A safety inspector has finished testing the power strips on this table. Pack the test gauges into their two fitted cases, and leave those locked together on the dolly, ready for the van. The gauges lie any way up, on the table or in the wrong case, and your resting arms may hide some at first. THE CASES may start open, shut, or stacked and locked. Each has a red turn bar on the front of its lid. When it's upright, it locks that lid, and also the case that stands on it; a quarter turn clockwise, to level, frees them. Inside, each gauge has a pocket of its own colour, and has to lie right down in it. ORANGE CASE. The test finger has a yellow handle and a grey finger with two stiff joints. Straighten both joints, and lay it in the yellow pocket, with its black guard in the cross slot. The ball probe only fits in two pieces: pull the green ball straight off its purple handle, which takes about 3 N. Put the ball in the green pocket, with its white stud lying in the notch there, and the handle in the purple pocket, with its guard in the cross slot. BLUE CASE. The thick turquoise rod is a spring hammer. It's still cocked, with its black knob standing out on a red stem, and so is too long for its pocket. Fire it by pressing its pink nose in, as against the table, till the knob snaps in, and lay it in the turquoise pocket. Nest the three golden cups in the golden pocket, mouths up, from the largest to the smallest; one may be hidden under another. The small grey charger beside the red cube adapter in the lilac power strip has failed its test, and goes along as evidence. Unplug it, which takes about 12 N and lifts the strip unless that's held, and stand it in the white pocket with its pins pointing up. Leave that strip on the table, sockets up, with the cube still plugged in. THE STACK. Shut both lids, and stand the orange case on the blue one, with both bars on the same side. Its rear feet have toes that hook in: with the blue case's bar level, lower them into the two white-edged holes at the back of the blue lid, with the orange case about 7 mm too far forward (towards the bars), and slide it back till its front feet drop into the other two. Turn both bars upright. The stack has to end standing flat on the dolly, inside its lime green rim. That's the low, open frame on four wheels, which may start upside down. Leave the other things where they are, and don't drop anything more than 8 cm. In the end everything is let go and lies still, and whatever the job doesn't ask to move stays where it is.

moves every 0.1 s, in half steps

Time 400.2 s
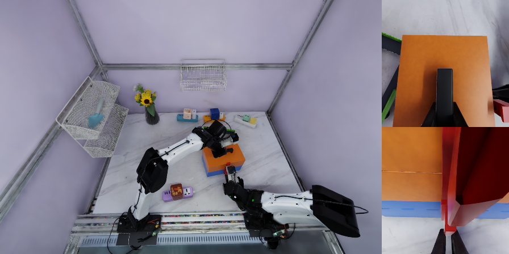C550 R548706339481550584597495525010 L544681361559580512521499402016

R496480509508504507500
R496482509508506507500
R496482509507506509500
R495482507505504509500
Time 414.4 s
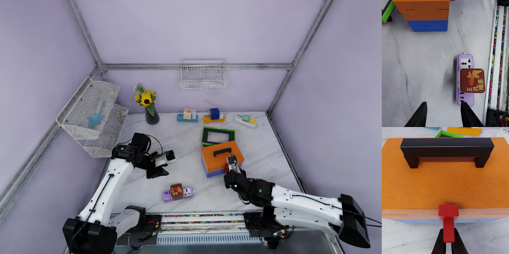C550 R546688340481558580596495526009 L471670331559580511520499402040

R503498503
R504498502
R504498502
hold
hold
R504498502
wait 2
R502498501500500504500
R502498501499500508500
R500498500499500508500
R500500500500500506500
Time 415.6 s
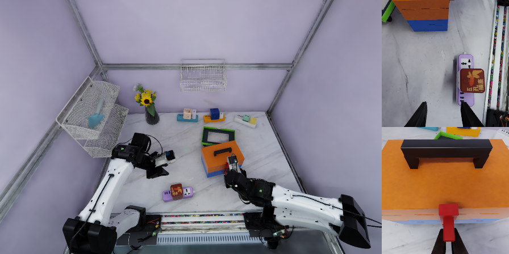C550 R547688340482557580597495525009 L471670331559580511520499402040

R498500499500500506533
R498500499500500506533
R492510493493496508520
R486526486484490507500
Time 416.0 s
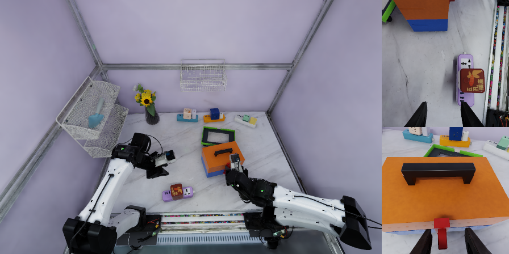C550 R549683342486551585598495520041 L471670331559580511520499402040

R483532482483488504500
R482532482483486504500
R482530482483486504500
R485528483486488503500
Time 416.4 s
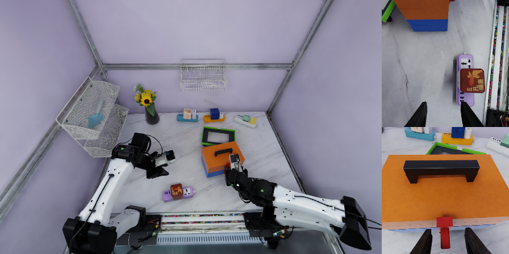C550 R548684342483553583597497522041 L471670331559580511520499402040

R491514479488492502500
R497496475491494501500
R504472469494496500500
R504448465
